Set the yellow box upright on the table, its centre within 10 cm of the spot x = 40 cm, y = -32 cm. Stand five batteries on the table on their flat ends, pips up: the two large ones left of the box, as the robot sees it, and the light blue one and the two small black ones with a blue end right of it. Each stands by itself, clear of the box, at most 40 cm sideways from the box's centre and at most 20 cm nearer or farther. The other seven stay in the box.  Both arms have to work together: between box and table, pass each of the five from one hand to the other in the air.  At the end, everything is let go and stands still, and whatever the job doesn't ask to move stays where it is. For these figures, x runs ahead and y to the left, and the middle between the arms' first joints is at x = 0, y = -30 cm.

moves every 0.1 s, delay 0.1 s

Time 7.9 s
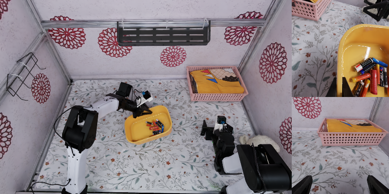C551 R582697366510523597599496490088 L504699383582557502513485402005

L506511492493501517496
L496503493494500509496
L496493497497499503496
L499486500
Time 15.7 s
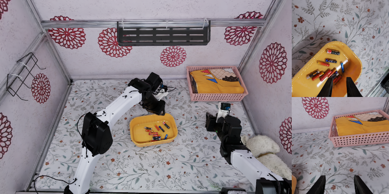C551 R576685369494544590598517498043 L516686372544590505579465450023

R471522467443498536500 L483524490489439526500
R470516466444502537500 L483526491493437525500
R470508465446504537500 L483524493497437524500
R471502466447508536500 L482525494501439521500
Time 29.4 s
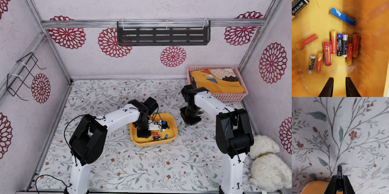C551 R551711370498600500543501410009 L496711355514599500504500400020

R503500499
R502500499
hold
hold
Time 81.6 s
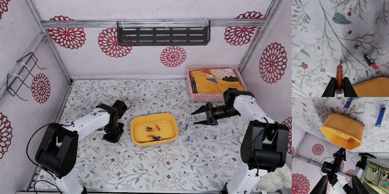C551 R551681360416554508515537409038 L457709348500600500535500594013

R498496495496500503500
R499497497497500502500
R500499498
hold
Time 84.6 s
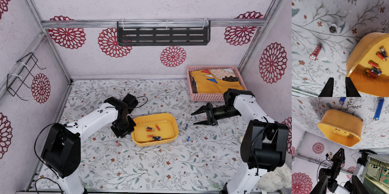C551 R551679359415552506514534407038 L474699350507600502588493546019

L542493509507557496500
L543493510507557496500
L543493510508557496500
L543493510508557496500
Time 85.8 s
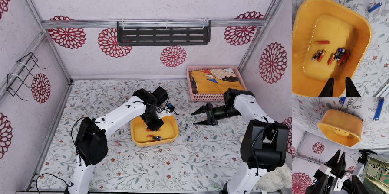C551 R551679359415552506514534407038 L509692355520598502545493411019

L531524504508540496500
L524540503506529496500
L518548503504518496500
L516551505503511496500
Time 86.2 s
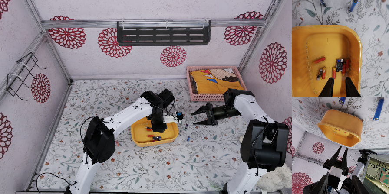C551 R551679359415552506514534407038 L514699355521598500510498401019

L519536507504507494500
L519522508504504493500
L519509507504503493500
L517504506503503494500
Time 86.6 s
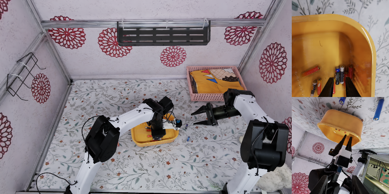C551 R551679359415552506514534407038 L515710355520598499505498400019

L515504504502503495500
L513504502501503496500
L513504502501502496500
L513504502501502496500
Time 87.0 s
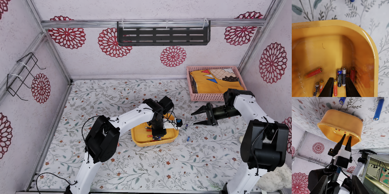C551 R551679359415552506514534407038 L516710356522598500504500400019

L511504502501502497500
L508502502
L505499502
L503497503
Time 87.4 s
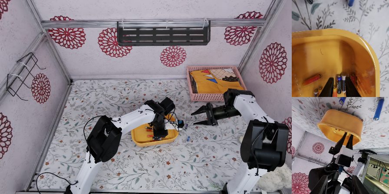C551 R551679359415552506514534407038 L518712355524597500502499400019

L502496502
L501497501
hold
hold
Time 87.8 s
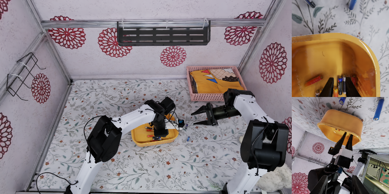C551 R551679359415552506514534407038 L519711356525597501502500400019

L499503500
L499506499
L499512499
L498518498
L496521496
L496522496498500501500
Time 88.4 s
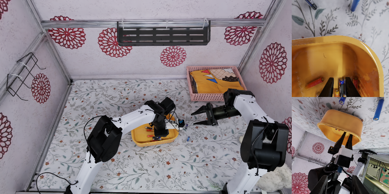C551 R551679359415552506514534407038 L519713356526597502502501400019

L497521497
L497519497
L497516497
L496513497
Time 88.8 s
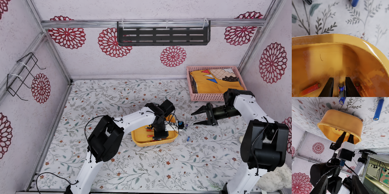C551 R551679359415552506514534407038 L519716356526596501502501400019

L496511497
L496510496
L495510496
L495510496
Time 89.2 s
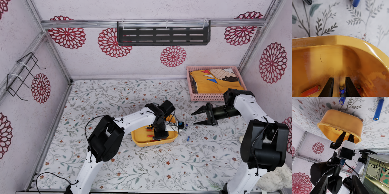C551 R551679359415552506514534407038 L520717357527596502502501400019

L495510496
L495509496
L496505498
L498501499
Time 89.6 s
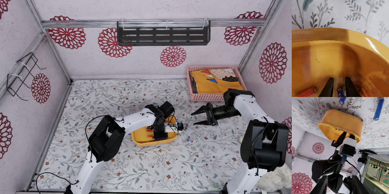C551 R551679359415552506514534407038 L519719355525597500502500400019

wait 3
L499499501
L495499501
L491499501
L487498500
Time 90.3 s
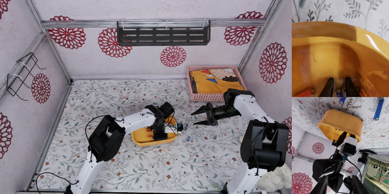C551 R551679359415552506514534407038 L518720355525597500501500400019

L482498499
L477498500
L472498500
L470498500500499504500
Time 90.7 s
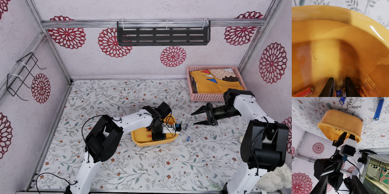C551 R551679359415552506514534407038 L516720355529596500500500400019

L470498500500499504500
L474499499500499504500
L478500499500499504500
L483500499500499504500
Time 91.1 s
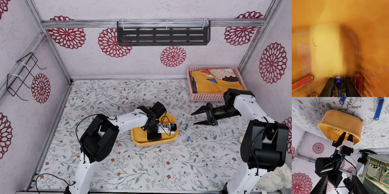C551 R551679359415552506514534407038 L511720355530596500500500400019

L485500499500498505500
L485500499500498505500
L485500499499498505500
L485500499499498505500
L485500499499498505500
L486500499499498505500
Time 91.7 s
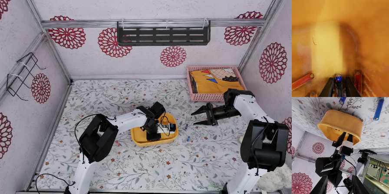C551 R551679359415552506514534407038 L511720355530595500499500400019

L488500499499498504500
L493500499500499503500
L497500499
hold
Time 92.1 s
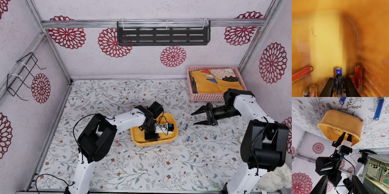C551 R551679359415552506514534407038 L508720355527596500501500400019

hold
hold
hold
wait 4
L501500500500500500481
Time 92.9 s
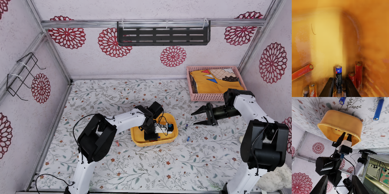C551 R551679359415552506514534407038 L507720355526597500501500400019

L501500500500500500481
L502500501500500499492
L502499501500500499492
L503493502501500498492
L504487503502500497492
R499500500 L504472504503500495492
L504458505505500493492
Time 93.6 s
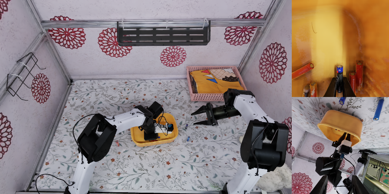C551 R551679359415552506514534407038 L506720355525597500501500400009

R485499499499500500500 L504441507509499484492
R471497499498500499500 L503430511514498476492
R446494497496500500500 L501425513519497467492
R427490494494501500500 L504423517523498460492
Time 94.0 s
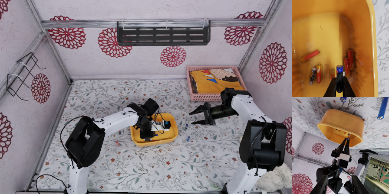C551 R546680360415552504515532406038 L502708354533594506504505400009

R422488496495503501500 L510432518523499461492
R426490502495505503500 L516437521522501464492
R442498507496507503500 L521451520518503473492
R455505509498507503500 L520461517513503480492
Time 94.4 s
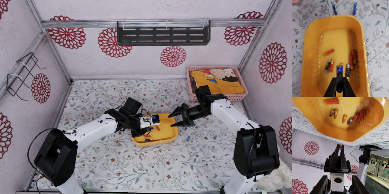C551 R518679356415552497519525405038 L499693355558578522512519403009

R467508510500507502500 L518469513510503486492
R473509509501505501500 L514473510508502488492
R478508508502504501500 L512475509507502490492
R483509506501503501500 L511476508506502491492
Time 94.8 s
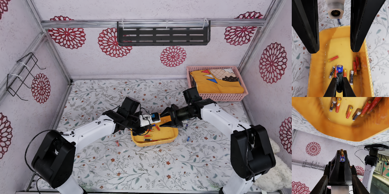C551 R510681357414551499515524404038 L501691357562575524512521403009

R490509504 L511475509507502491492
R494506503 L511475509507502491492
R496504502 L509477509506501492492
R497504500 L507482507505501494492
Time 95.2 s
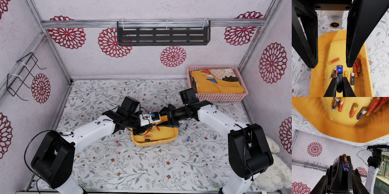C551 R507682359414550501513524404038 L502688357566571525512523403009

R497505499 L505489505503501496492
R497505499 L504493504
R498504499 L502496503
R499502500 L500498502
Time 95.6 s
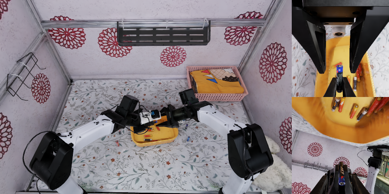C551 R507683359414550502512524404038 L504686358569568526512525404009

hold
L499503500
L499503499
L499503499
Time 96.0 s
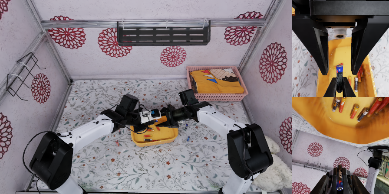C551 R506683359414550502512525404038 L504685359569567527512526404009

L499503499
L500502499
L500502499
L499502499
L499502500
R500499499500500499461 L500502499
R499499499500500499461 L500502499
R499498499500500500482 L500502500
R499497499500500500492 L500502500
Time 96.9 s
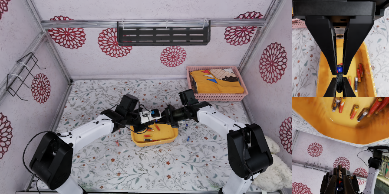C551 R506683359414551502512525404009 L504685359569567527512525404009

R499497499500500500492
R499497499500500500492
R499497499 L500502500500499501520
R499497499 L499502500500499501520
R499497500 L499502500500499501516
R500497501
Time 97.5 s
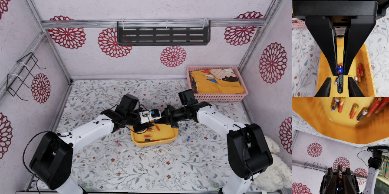C551 R506683358414551502513524404009 L503685359569568527512525404028

R501497501
R501497501
R501497501 L498498499
R501496502 L497496498
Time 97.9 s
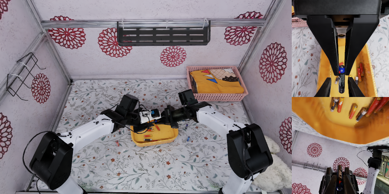C551 R506684358414551501513524404009 L503685359568568527513526404028

R508494501501500499492 L490488495
R514492500 L483481493
R529496494502502490492 L467477493
R543500489503503482492 L454478493
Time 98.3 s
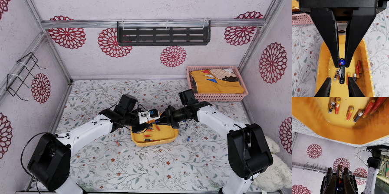C551 R508684358415553501512521403009 L500684358567569527514524404028

R556510478503503469492 L446487492501503499500
R564522471502503458492 L445499487499505499500
R569534465500501450492 L459505485498507500500
R575541463499499445492 L474505484498507499500
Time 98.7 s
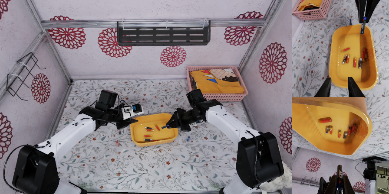C551 R523687353433574506513519403009 L482678361566568532519527406028

R575546463498496445492 L490502485499508499500
R574548461496493446492 L499501485499507498500
R562547469496493456492 L502500488499506498500
R550544478498493466492 L501500490499504498500
